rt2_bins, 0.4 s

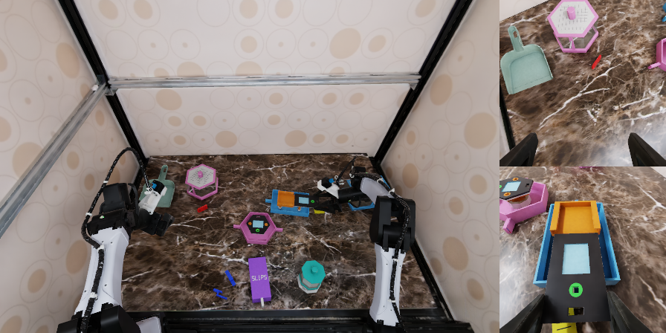R 486 -220 46, 12 84 -52, 99 -14 -1, 60. L 320 344 198, 61 -21 -77, -40 -91 -7, 86. Camera -109 38 907, 67 2 -74, 2 -100 -1

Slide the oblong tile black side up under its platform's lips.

0 129 136 129 128 128 128 203 128 128 128 128 128 128 23
